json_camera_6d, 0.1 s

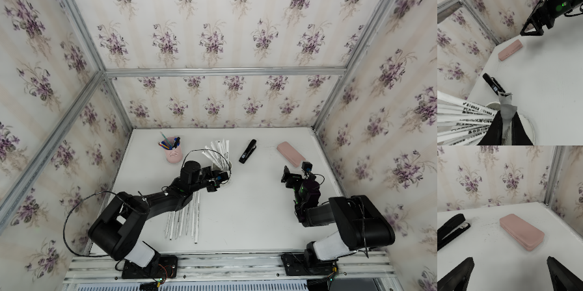R 356 112 900, 12 -64 76, 99 12 -5, 84. L 30 123 834, 83 -17 53, 26 96 -10, 9. Camera 877, 0 -65 -76
{"right": {"position": [0.356, 0.112, 0.900], "rotation": [0.064, -0.762, -0.645, 0.991, 0.123, -0.048], "gripper": 0.084}, "left": {"position": [0.030, 0.123, 0.834], "rotation": [0.489, -0.224, -0.843, 0.260, 0.960, -0.104], "gripper": 0.009}}

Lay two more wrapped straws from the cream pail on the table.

{"right": {"position": [0.356, 0.111, 0.900], "rotation": [0.064, -0.761, -0.645, 0.991, 0.123, -0.047], "gripper": 0.084}, "left": {"position": [0.032, 0.116, 0.834], "rotation": [0.488, -0.226, -0.843, 0.273, 0.957, -0.098], "gripper": 0.008}}
